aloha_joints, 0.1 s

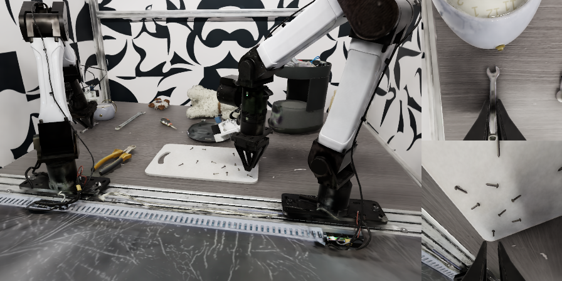R joints 56 80 44 -52 0 -8, 122 -131 45, 1 1 -100, 89 -46 0, 16. L joints 29 116 74 -28 10 26, 397 475 14, 35 -2 -94, -2 -100 2, 8. Camera -550 -138 393, 91 15 -39, 16 -99 0
[0.509, 2.020, 1.284, -0.484, 0.171, 0.461, 0.09, 0.972, 1.404, 0.766, -0.915, 0.003, -0.136, 0.17]

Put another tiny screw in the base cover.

[0.505, 2.030, 1.280, -0.470, 0.144, 0.454, 0.00, 0.972, 1.404, 0.766, -0.915, 0.003, -0.136, 0.17]
